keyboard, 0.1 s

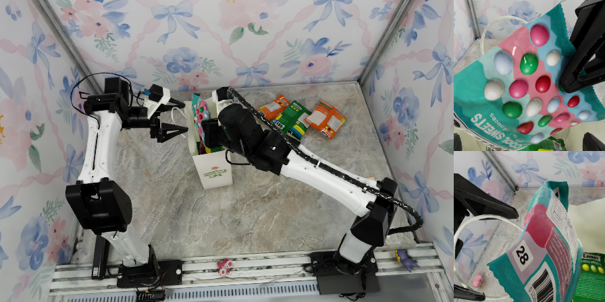R -72 636 439, -62 44 65, 78 45 44, 11. L -144 643 468, 95 26 17, 18 -1 -98, 83. Camera 970, -2 87 49, 100 2 0

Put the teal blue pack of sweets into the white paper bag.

R> a1 f9 s4 x3 L> x2
